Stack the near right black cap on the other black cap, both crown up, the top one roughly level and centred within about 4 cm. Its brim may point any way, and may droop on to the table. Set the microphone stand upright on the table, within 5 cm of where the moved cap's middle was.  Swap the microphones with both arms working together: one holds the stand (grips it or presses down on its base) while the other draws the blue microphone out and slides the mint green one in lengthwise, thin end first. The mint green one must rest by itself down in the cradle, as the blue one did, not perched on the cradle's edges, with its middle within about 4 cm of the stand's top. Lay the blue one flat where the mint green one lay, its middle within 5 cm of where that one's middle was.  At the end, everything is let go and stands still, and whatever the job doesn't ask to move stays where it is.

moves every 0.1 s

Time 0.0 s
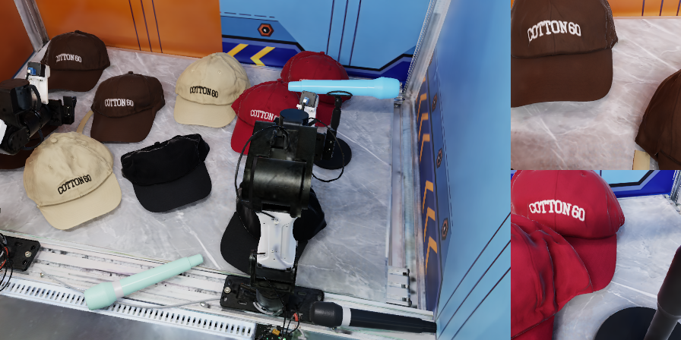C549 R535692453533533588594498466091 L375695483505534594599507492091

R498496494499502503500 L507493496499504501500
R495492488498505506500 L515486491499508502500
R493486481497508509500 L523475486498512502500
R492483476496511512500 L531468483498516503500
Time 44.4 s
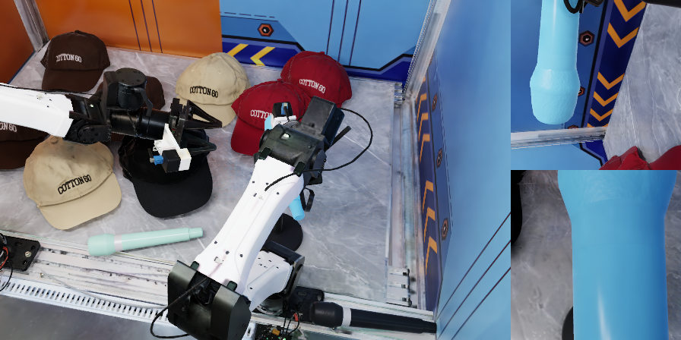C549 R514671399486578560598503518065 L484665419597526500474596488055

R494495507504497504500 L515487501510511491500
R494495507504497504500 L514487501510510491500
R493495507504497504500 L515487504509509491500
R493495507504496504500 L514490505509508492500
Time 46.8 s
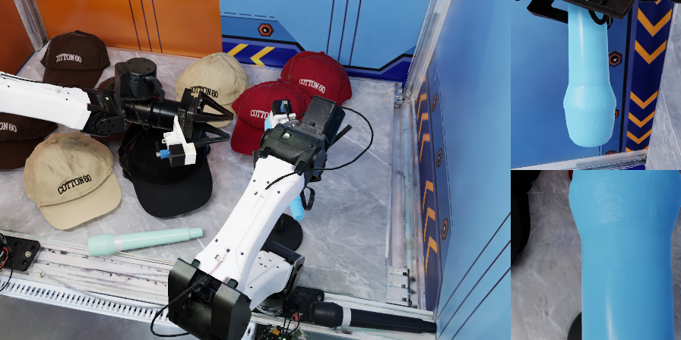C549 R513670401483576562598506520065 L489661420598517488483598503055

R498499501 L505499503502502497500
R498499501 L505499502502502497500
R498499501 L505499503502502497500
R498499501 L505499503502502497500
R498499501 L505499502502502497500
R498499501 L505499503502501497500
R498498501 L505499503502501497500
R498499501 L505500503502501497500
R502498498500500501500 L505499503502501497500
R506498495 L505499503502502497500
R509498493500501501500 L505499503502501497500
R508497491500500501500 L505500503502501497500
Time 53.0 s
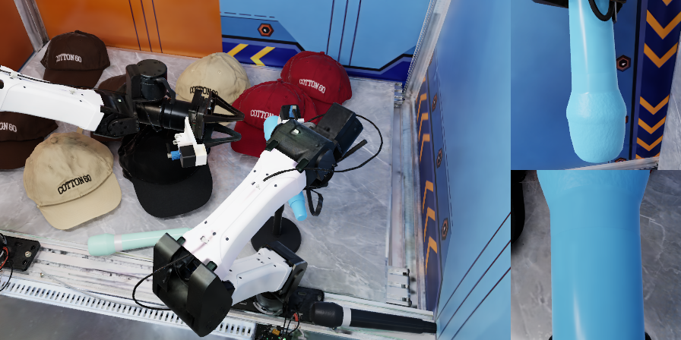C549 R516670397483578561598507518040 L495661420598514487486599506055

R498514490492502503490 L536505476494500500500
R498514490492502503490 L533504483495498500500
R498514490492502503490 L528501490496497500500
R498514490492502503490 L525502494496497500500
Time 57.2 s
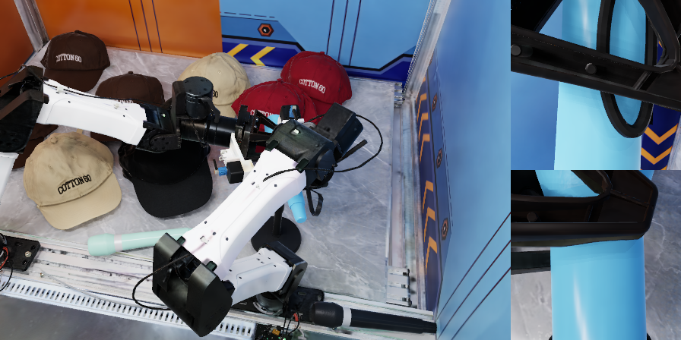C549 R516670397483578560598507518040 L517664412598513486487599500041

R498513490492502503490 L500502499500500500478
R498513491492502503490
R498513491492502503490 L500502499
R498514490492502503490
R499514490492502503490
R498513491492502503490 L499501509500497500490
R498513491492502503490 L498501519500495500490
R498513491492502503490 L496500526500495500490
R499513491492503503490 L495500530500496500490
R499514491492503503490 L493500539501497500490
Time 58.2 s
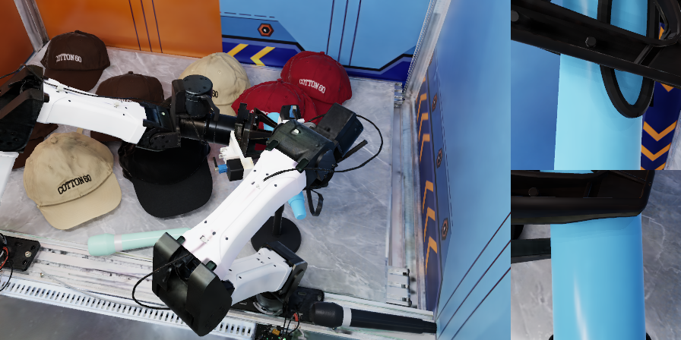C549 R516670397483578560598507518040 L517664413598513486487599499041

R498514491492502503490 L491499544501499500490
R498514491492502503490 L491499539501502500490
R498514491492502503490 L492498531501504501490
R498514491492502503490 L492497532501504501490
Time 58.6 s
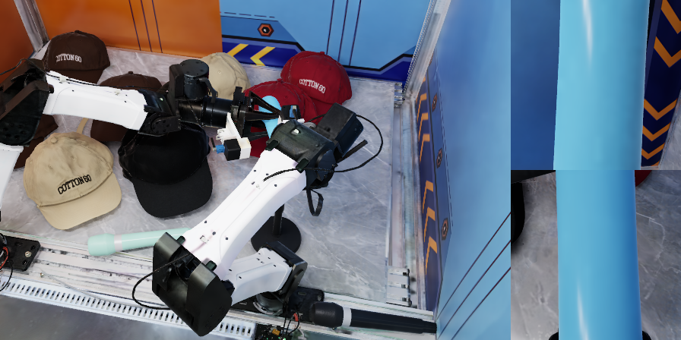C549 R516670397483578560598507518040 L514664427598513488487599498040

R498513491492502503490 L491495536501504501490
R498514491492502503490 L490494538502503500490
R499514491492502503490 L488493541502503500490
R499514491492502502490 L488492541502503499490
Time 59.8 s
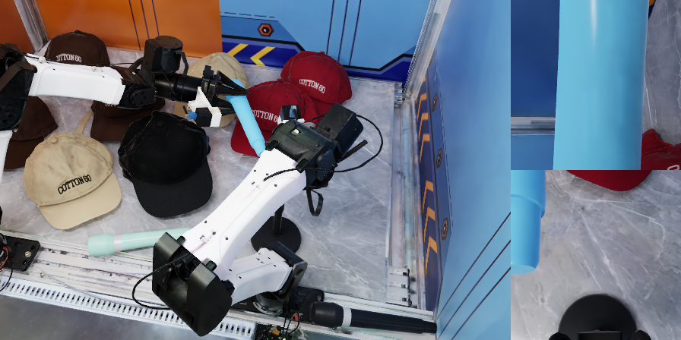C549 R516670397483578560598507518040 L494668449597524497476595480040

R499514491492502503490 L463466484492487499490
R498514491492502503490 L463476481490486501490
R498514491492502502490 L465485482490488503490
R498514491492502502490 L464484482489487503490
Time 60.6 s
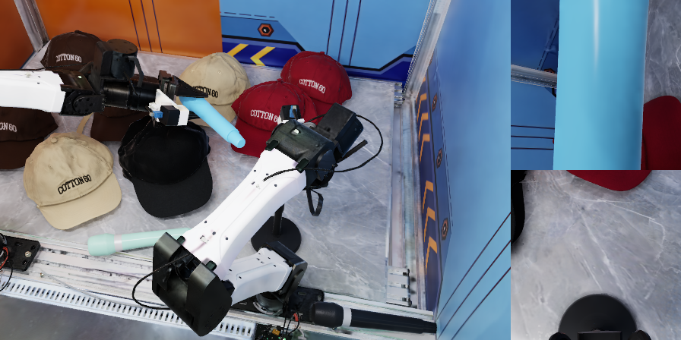C549 R516670397483578560598507518040 L474662437593534516476586456040

R498514491492502503490 L462492483489487504490
R498514491492502503490 L461493481488487504490
R498513491492502502490 L461494480487486505490
R498514491492502503490 L464498482488487504490
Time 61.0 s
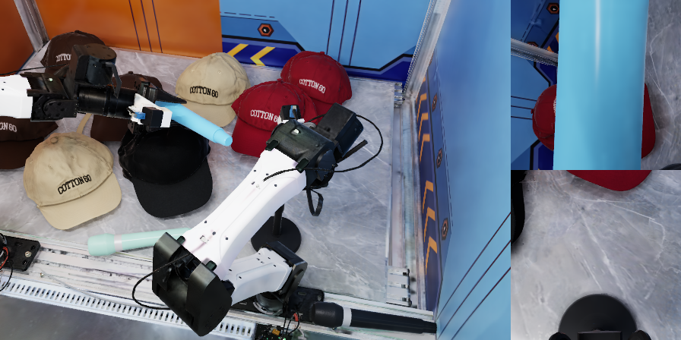C549 R516670397483578560598507518040 L463661431588541522478579443040

R499514491492503503490 L464500479487486505490
R499514491492503502490 L463504477486484506490
R499513491492502502490 L469505481488487505490
R499514491492503503490 L469507479487485505490
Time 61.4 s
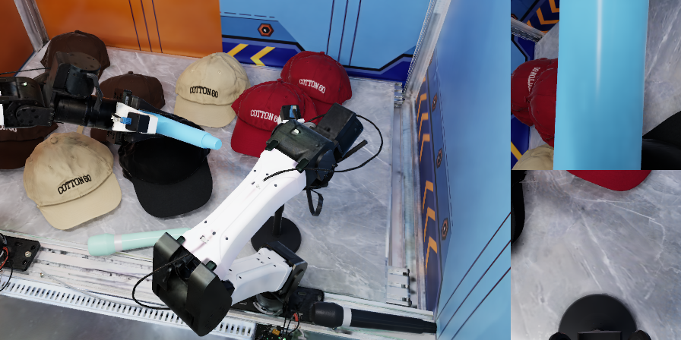C549 R516670397483578560598507518040 L455662423583549527480571432040

R499514491492503503490 L468510477486483506490
R499514491492503503490 L474509480489486505490
R499513491492502502490 L474511478488485505490
R499513491492502502490 L475514478487482505490
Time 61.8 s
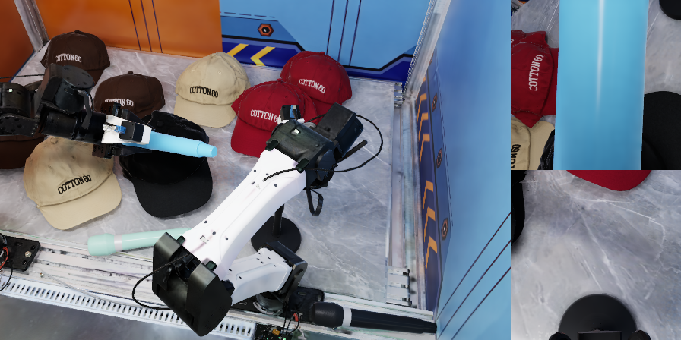C549 R516670397483578560598507518040 L449666414576558530484561422040

R499514491492503503490 L478512483489485504490
R499514491492503503490 L479515479488484504490
R499513491492503502490 L480516479488482505490
R499514491492502502490 L483513482490484504490
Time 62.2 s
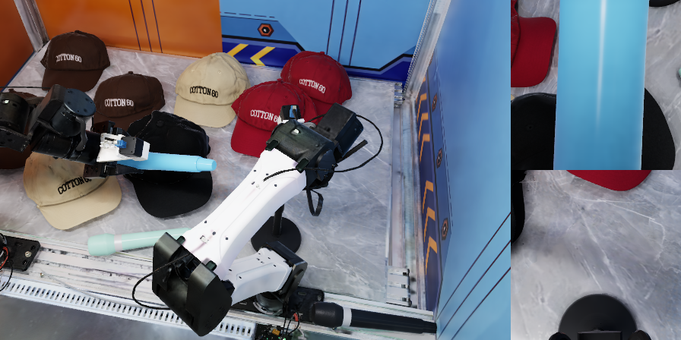C549 R516670397483578560598507518040 L446672405568567531490550414040

R499514491492503503490 L483515479489484504490
R499514491492503503490 L484517479488481504490
R499514491492503502490 L487514483490483504490
R499514491492502503490 L487514479489483504490
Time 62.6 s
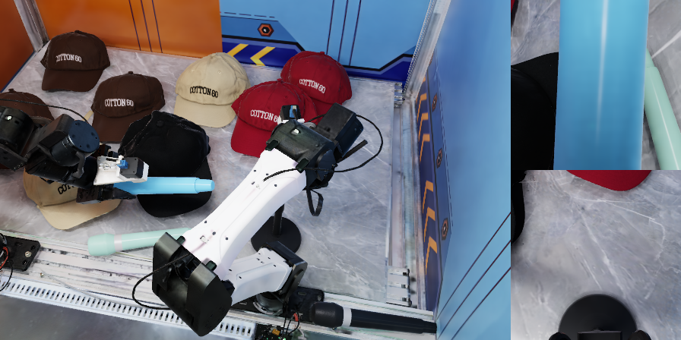C549 R516670397483578560598507518040 L442679395558575531497540408040

R499514491492503502490 L487513479488481504490
R499513491492503502490 L489507483490483502490
R499514491492502503490 L489510479489483502490
R499514491492503503490 L487512478488481503490
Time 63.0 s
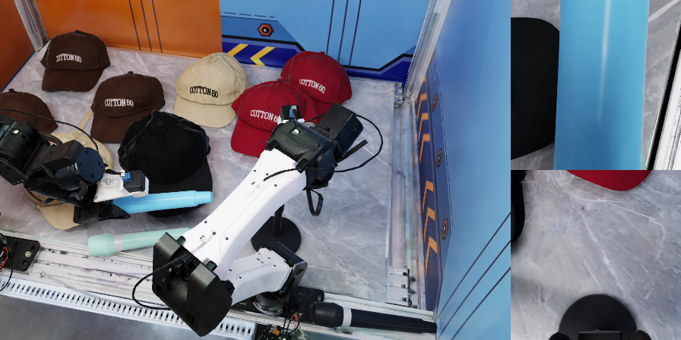C549 R516670397483578560598507518040 L439684388551581529506531405040

R499514491492503502490 L489508481490484503490
R498513491492502503490 L489511479489483504490
R499514491492503503490 L488512477488481504490
R499514491492503502490 L489510479490485503490
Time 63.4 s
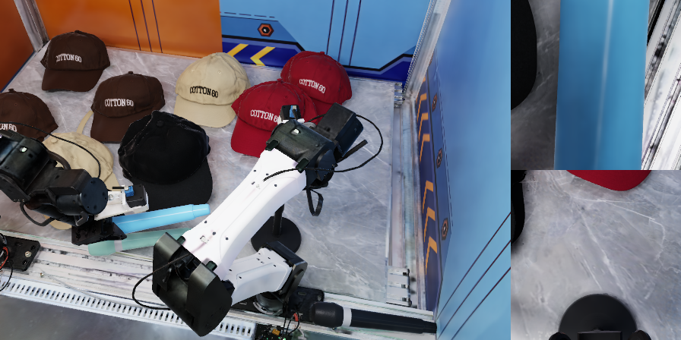C549 R516670397483578560598507518040 L437689380542586527519521404040

R499514491492502503490 L488513476488484504490
R499514491492503502490 L487515474487483505490
R499514491492503503490 L489512477488486505490
R499514491492502503490 L490519478489487505490
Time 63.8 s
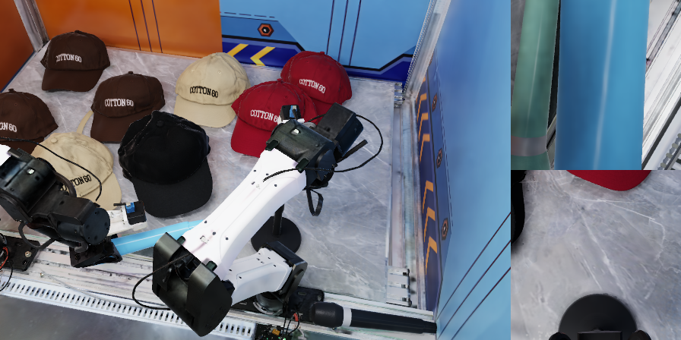C549 R516670397483578560598507518040 L435696370534591522532511406040

R499514490492503502490 L492524479489487505490
R498514491492502502490 L494521482491489504490
R498514491492502503490 L496528484491491504490
R499514491492503503490 L497530488492492503490
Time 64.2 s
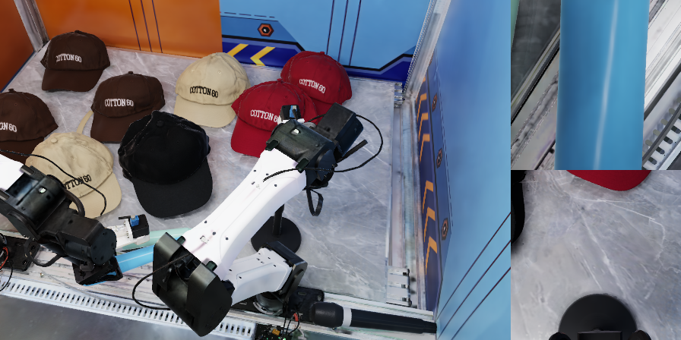C549 R516670397483578560598507518040 L434703364528594517541504409040

R499514491492503502490 L497533489494493503490
R499513491492502502490 L497530492495495502490
R499514491492503503490 L498524494496497501490
R499513491492503502490 L498518497497498500490
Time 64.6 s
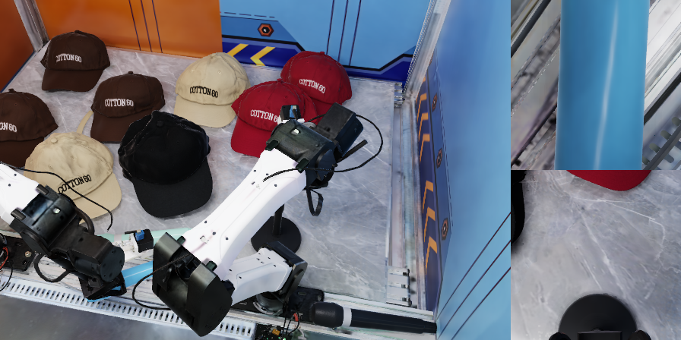C549 R516670397483578560598507518040 L434712362525596515546502411040

R499513491492503502490 L498513499
R499514491492503503490 L497512500
R499513491492503503490 L496511501
R499513490492503503490 L494511502
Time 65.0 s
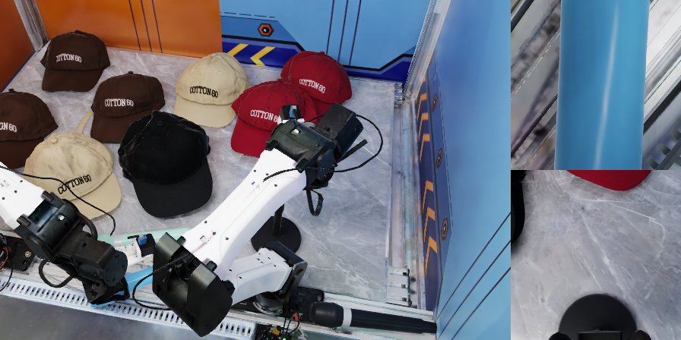C549 R516670397483578560598507518040 L435716361526596513547500412040

R499514491492502503490 L493511502
R498514491492502503490 L493511502
R498514491492502502490 L493513502
R498513491492502502490 L493513503
R499514491492503503490 L493513503
R499514491492503503490 L493513503
R499514491492503502490 L493513503
R499513491492502502490 L493513503
R499514490492503503490 L493513502
R499514491492503503490 L493513502
R499513491492502503490 L493513502
R498514491492502503490 L496506501500500501490
R498514491492502502490 L500500500500500500490
R498513491492502502490 L500500500500500500514
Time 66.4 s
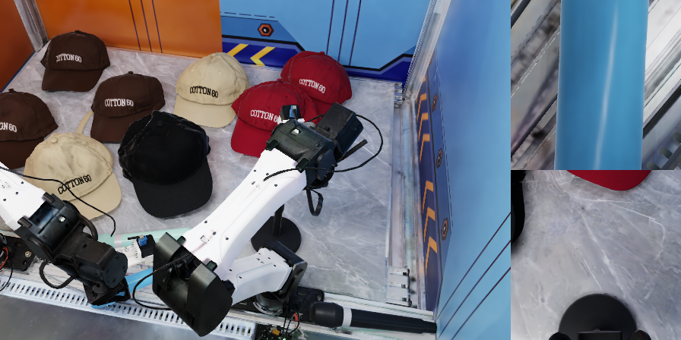C549 R516670397483578560598507518040 L435717361527595513547499412041

R499514490492502502490 L500500500500500500510
R499514490492503502490 L499500500500500500514
R499514490492503503490 L497499501501500501505
R499514491492502502490 L496499502
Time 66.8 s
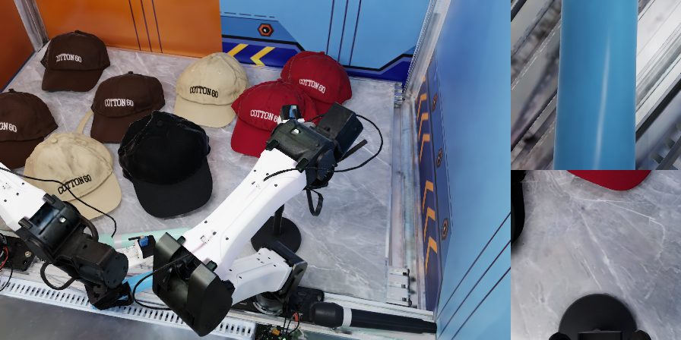C549 R516670397483578560598507518040 L436717360528595513547498412055

R499514491492502502490 L496499502
R498514491492502502490 L497499503
R499514490492503503490 L497499503
R499513490492503503490 L497489503
R499513491493502502490 L497478503
R498514491492502503490 L495461506501502501500
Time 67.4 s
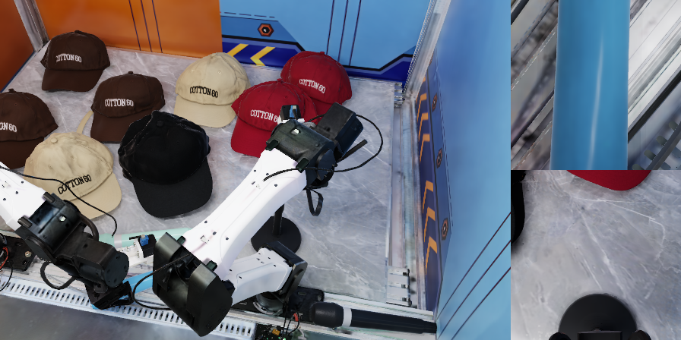C549 R516670397483578560598507518040 L437714360528595513547498412055

R498514491492502502490 L492448510501503501500
R498513491493502502490 L485448523501507502500
R499514490492502503490 L479455535502511504500
R499513491492503502490 L472473547503514506505
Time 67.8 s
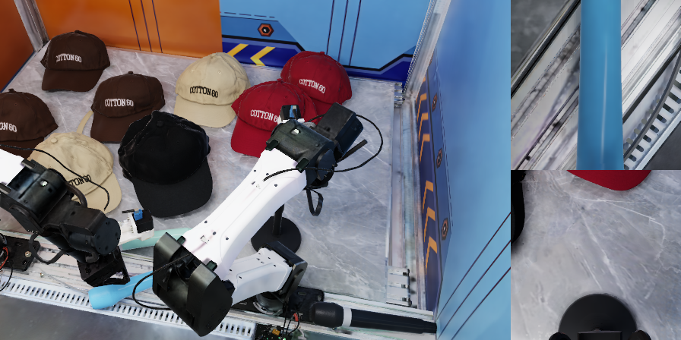C549 R516670397483578560598507518040 L437699365532594511544495410056

R498514491492502502490 L470485547503517507505
R498514491492502502490 L470493540503519507500
R499514491492503502490 L475498526502517507500
R499513491493503502490 L479499519502516505500
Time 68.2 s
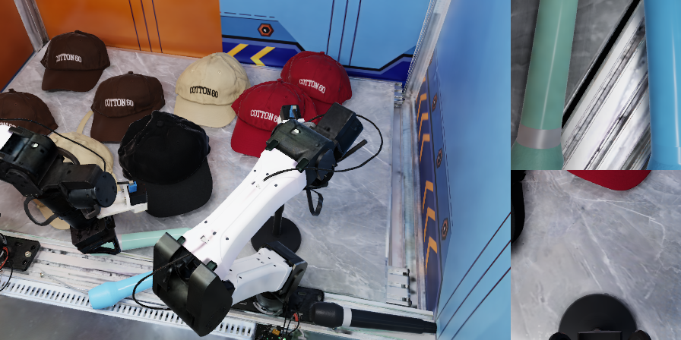C549 R516670397483578560598507518040 L432696377530595509534498406059

R499513491493503502490 L481499517501515504500
R499514490493503503490 L481498518501512504500
R499514490493502502490 L483496516500511503500
R498514491492502503490 L485498512500510503500
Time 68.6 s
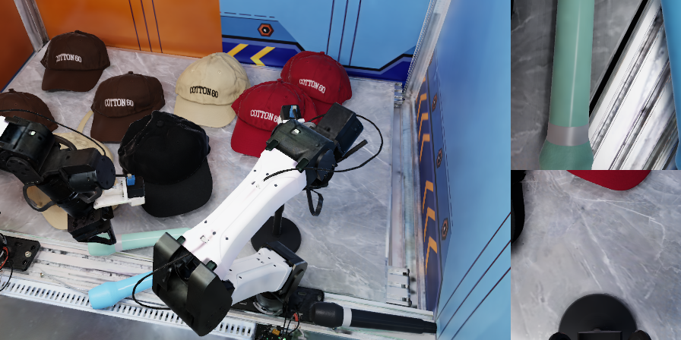C549 R516670397483578560598507518040 L430695382529595508527499404059

R498514491492502502490 L485499510500509503500
R498514491492502502490 L485499509500508503500
R499514491492503502490 L485499509500507502500
R499514491492503502490 L486499509500507502500
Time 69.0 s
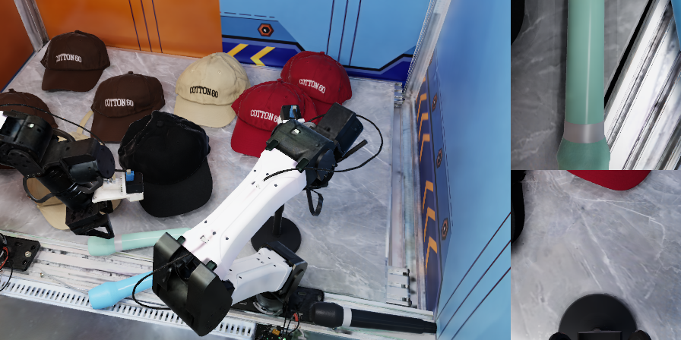C549 R516670397483578560598507518040 L429695386529595506522500402059

R499514491492503502490 L486499507499506502500
R499513491493503502490 L488500504499505502500
R499514491493502502490 L488500502499504502500
R499514491493502502490 L489500500499504502500
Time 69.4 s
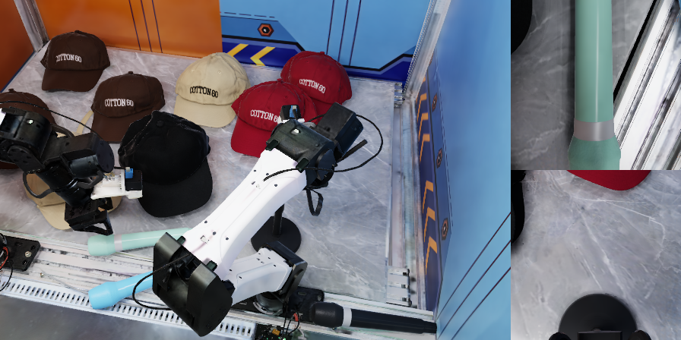C549 R516670397483578560598507518040 L428694387529596506520500402059

R499514491492502502490 L489500501499503502500
R498514491492502503490 L489500501499502502500
R498513491493502502490 L490500501
R499513491493502502490 L490500501
R499514491492502502490 L490499501
R498514491493502502490 L490500501
R498514491493502502490 L490499501
R499514491493502502490 L491499501
R499513491493502502490 L491499501
R498514491493502502490 L491499501
R498514491493502502490 L491499501
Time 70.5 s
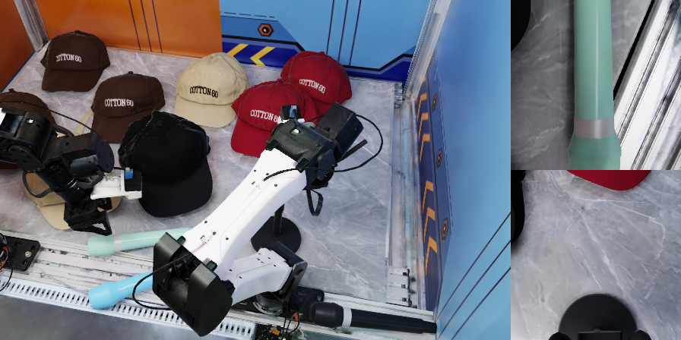C549 R516670397483578560598507518040 L428694387528596506519500402059

R498514491493502502490 L491499501
R499514491493502502490 L492500500
R499514491493502502490 L493500500
R498513491493502502490 L496502500
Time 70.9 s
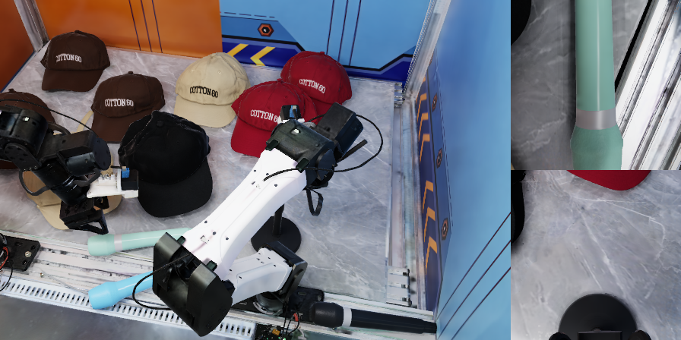C549 R516670397483578560598507518040 L426694387528596505518500402059

R498513491493502502490 L497502500
R498513491493502502490 L498501500
R499514491493502502490 L498501500
R498514491493502502490
R498514491493502502490
R498514491493502502490 L502510500
R499513491493502502490 L505520501500499500500
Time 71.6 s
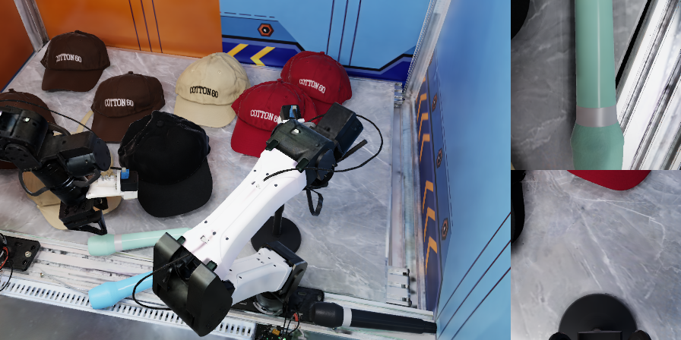C549 R516670397483578560598507518040 L425695387527596505518500402059

R499513491493502502490 L511532501
R498514491493502502490 L517538502500497499500
R498514491493502502490 L519534502500497498500
R498514491493502503490 L520529503501497496500
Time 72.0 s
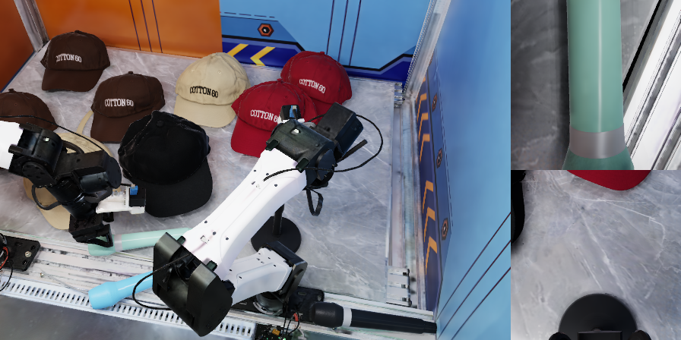C549 R516670397483578560598507518040 L426706387523597504518500402059

R499514491493502502490 L521523503500497495500
R498514491493502502490 L519522503500497496500
R498514491493502502490 L515517502500497497500
R498514491493502502490 L512514502500497497500
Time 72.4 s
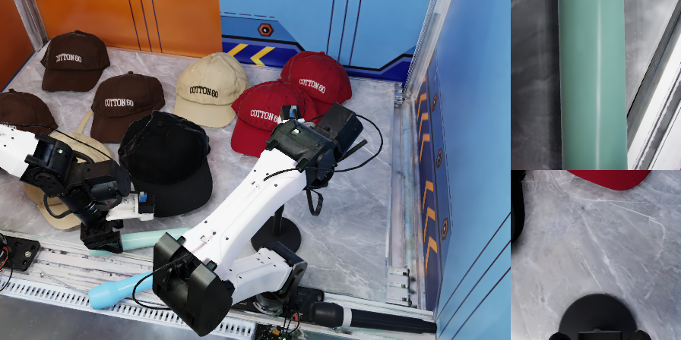C549 R516670397483578560598507518040 L430713388525597505518500402059

R498514491493502502490 L510512501500498497500
R498514491493502502490 L509513502500498498500
R499514491493502502490 L508514502
R499514491493502502490 L507513502
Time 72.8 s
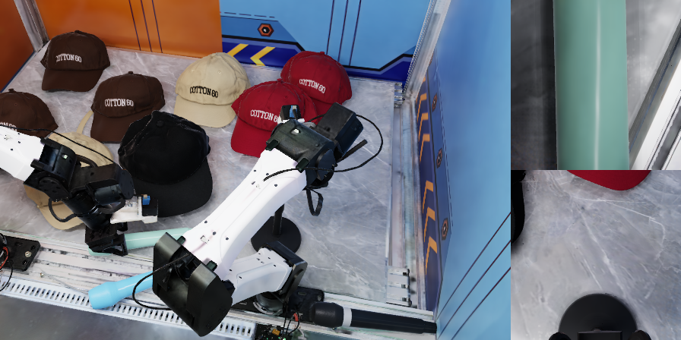C549 R516670397483578560598507518040 L431715388527596505518500402059

R498514491493502502490 L507513501
R498514491493502502490 L506513501
R498513491493502502490 L505510501
R499513491493502502490 L504507501
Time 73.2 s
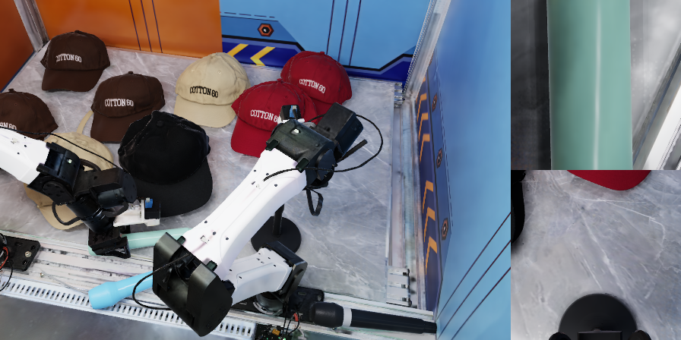C549 R516670397483578560598507518040 L432718388527596505518500402059

R499513491493502502490 L504505501
R498513491493502502490 L503505501
R498513491493502502490 L502505501
R498514491493502502490 L502505501
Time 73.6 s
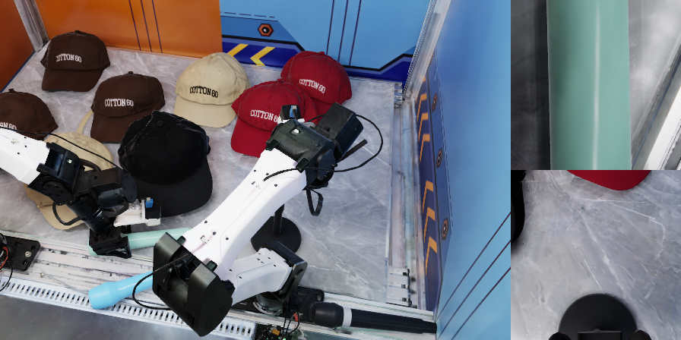C549 R516670397483578560598507518040 L433718388528596505518500402059

R499513491493502502490 L501505501
R499514491493502502490 L501505501
R498514491493502502490 L501505501
R498513491493502502490 L501505501
R498514491493502502490 L501505501
R498514491493502502490 L501504501
R498514491493502502490 L501503501
R499514491493502502490
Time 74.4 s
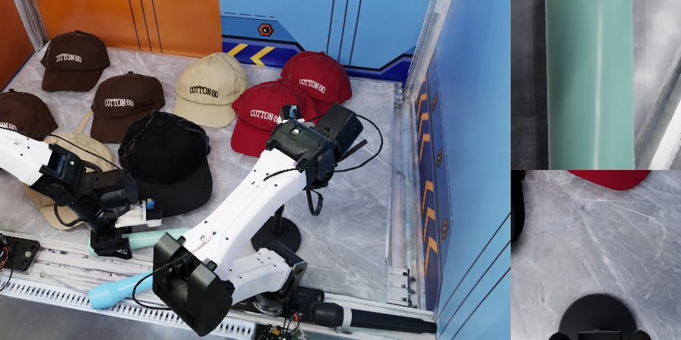C549 R516670397483578560598507518040 L433719388527596505519499402059

R499514491493502502490
R498513491493502502490
R498513491493502502490
R498513491493502502490 L500500501500499500460
R499514491493502502490 L500500501500499500460
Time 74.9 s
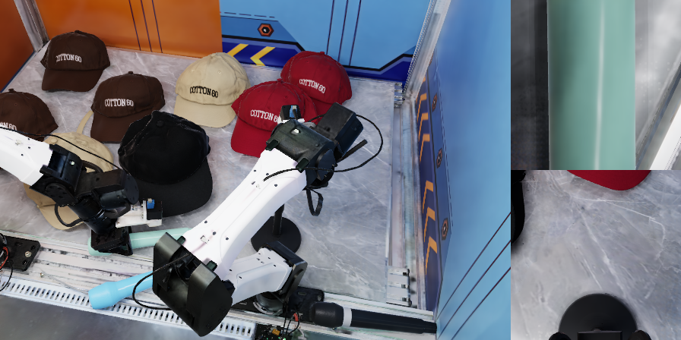C549 R516670397483578560598507518040 L433719388527596505520499402038

R499514491493502502490 L500500500500499500477
R498514491493502502490 L500500500500500500484
R498513491493502502490 L500500500500500500484
R498514491493502502490 L500500500501500500484
R499514491493502502490
R499514491493502502490
R498513491493502502490
R498514491493502502490
R498513491493502502490 L500490500
R498514491493502502490 L500481501502502499490
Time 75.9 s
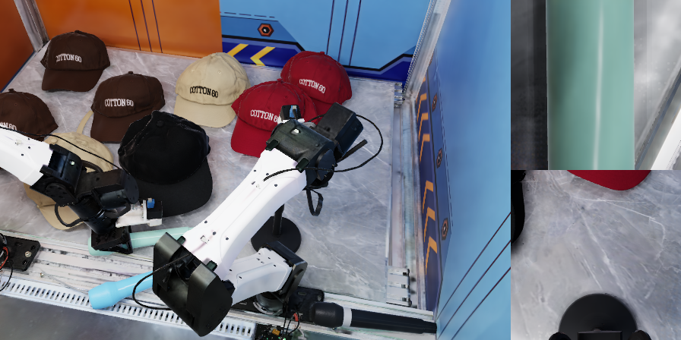C549 R516670397483578560598507518040 L433719388527596505521499402035

R499514491493502502490 L501463502504503498490
R499513491493502502490 L503445504505505496490
R498513491493502502490 L508437510508508492490
R498513491493502502490 L508440515511511491490
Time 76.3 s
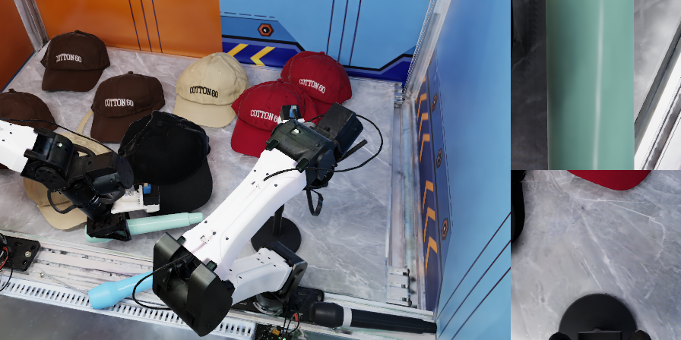C549 R516670397483578560598507518040 L435706390532594508518502402035

R498513491493502502490 L504452523515514493490
R499514491493502502490 L504459530517516493490
R499514491493502502490 L508460535519518491490
R498514491493502502490 L512457536520519488490
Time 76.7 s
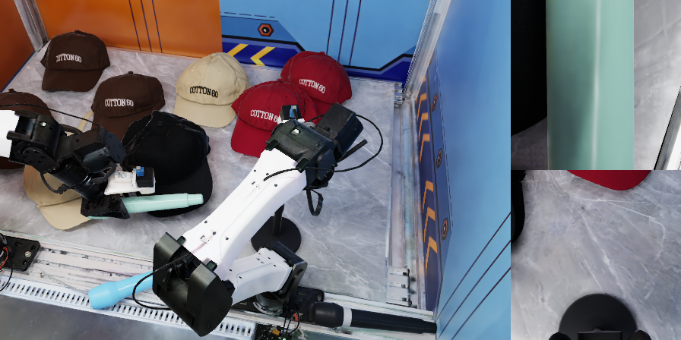C549 R516670397483578560598507518040 L435698397537592515508513401035

R498514491493502502490 L516453536521521486490
R498513491493502502490 L521450536521522484490
R499513491493502502490 L523449536522522483490
R499514491493502502490 L524447534522523482490
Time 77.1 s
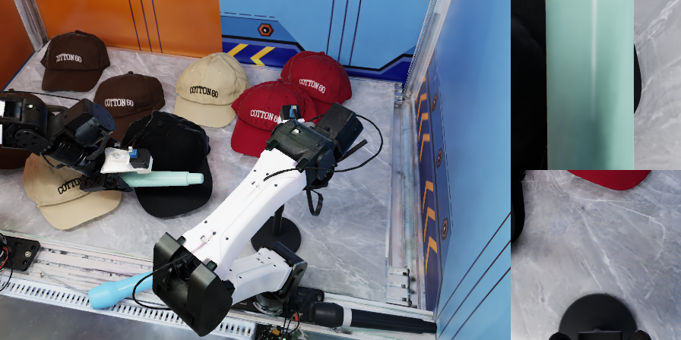C549 R516670397483578560598507518040 L436690409547585524495530405035

R498514491493502502490 L525446532521523482490
R498514491493502502490 L526444531521524481490
R498513491493502502490 L529443530522524480490
R498513491493502502490 L531442529522525480490
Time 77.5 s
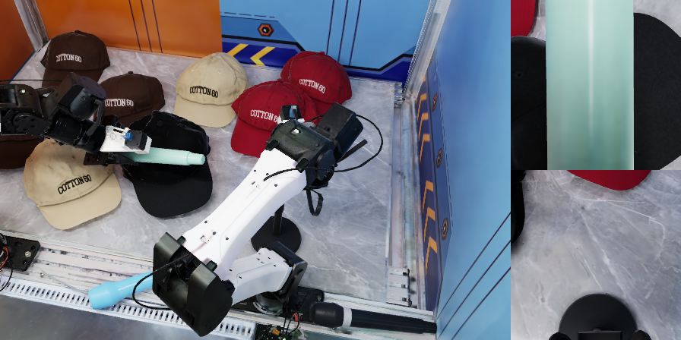C549 R516670397483578560598507518040 L440681422560575529482547414035

R499513491493502502490 L534442527523525479490
R499514491493502502490 L538443527524525479490
R498514491493502502490 L542450527524525480490
R498513491493502502490 L544453527524525481490
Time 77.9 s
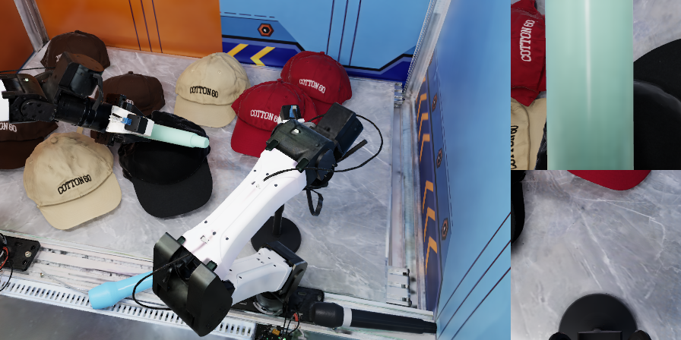C549 R516670397483578560598507518040 L447674432573562528474563427035

R498513491493502502490 L547453526524524480490
R499513491493502502490 L549452524525524479490
R499513491493502502490 L539455515521519481490
R498514491493502502490 L539456515521518481490
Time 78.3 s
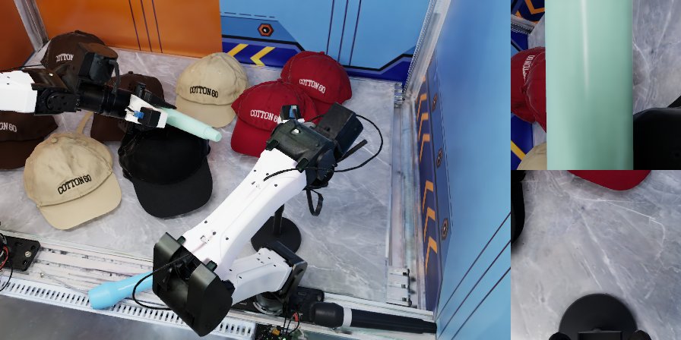C549 R516670397483578560598507518040 L458671440583551523470575441035

R498514491493502502490 L541456516521518481490
R498513491493502502490 L538458516519516483490
R499513491493502502490 L539461517520516483490
R499514491493502502490 L540461517521517483490
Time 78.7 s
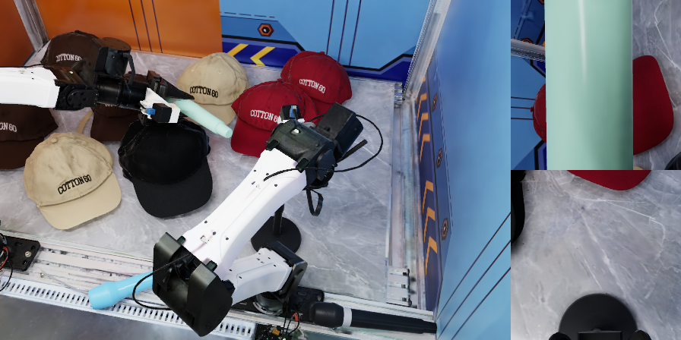C549 R516670397483578560598507518040 L468669446589541518471584455035

R498513491493502502490 L535461514519515484490
R498513491493502502490 L536462516520516483490
R498514491493502502490 L537462516521517483490
R498514491493502502490 L533463514519515484490
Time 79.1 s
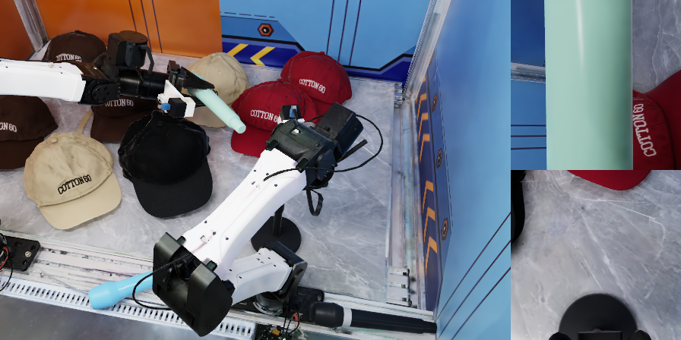C549 R516670397483578560598507518040 L478666452594532513474591467035

R499514491493502502490 L534465514519515484490
R499513491493502502490 L535466513520517484490
R498513491493502502490 L530466510518515485490
R498514491493502502490 L529470505517514487490
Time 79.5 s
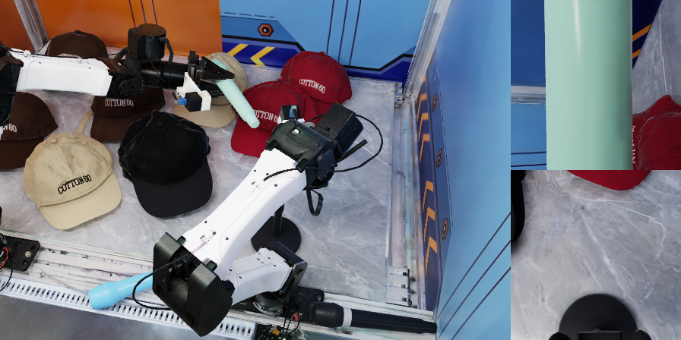C549 R516670397483578560598507518040 L489664458598521506480596481035

R498513491493502502490 L529473498516514488490
R499514491493502502490 L533473489515513488490
R499514491493502502490 L530478481512511490490
R498513491493502502490 L524482475509510492490
